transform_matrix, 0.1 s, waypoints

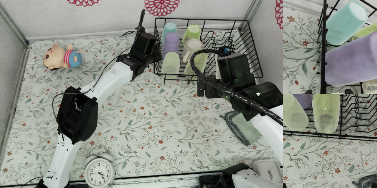R 300 -258 240, 65 -5 -76, -5 -100 3, 92. L 536 -85 131, 71 -40 -58, -10 -87 48, 35. Camera -40 -3 835, 47 -1 -88, -7 -100 -2
right matrix: 0.762 -0.048 0.646 0.300 -0.019 -0.998 -0.052 -0.258 0.648 0.027 -0.761 0.240; gripper: 0.092
left matrix: 0.696 -0.101 0.711 0.536 0.284 -0.870 -0.402 -0.085 0.660 0.482 -0.577 0.131; gripper: 0.035

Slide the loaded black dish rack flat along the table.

right matrix: 0.756 -0.037 0.654 0.271 -0.027 -0.999 -0.025 -0.278 0.655 0.002 -0.756 0.258; gripper: 0.093
left matrix: 0.711 -0.087 0.698 0.543 0.279 -0.876 -0.394 -0.088 0.645 0.475 -0.599 0.116; gripper: 0.036
